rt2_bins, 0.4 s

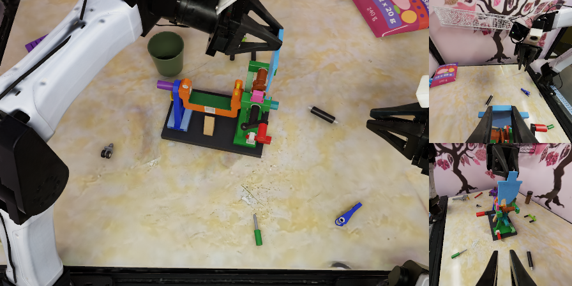R 247 -230 236, 44 85 -30, 89 -46 1, 18. L 360 -67 294, -17 -94 -30, -99 16 6, 25. Camera -2 12 712, 41 1 -91, 1 -100 -1

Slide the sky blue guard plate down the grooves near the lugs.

0 128 129 128 128 128 128 206 126 128 114 130 133 129 255
